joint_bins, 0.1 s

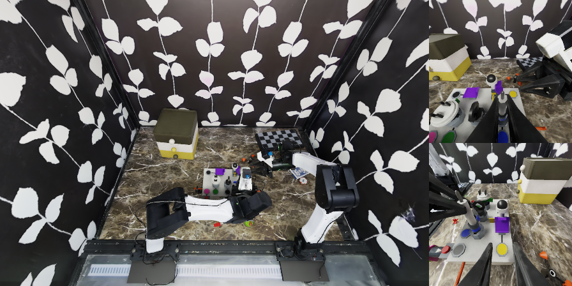R joints 4 105 64 -38 -70 -78, 332 -127 142, 3 94 -33, 100 -3 0, 33. L joints -75 106 66 0 -68 -37, 262 -65 181, 97 -3 -26, -3 -100 0, 14. Camera -118 68 886, 63 -1 -77, 0 -100 1

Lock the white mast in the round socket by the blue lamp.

128 128 128 128 128 128 95 130 123 117 149 136 145 0
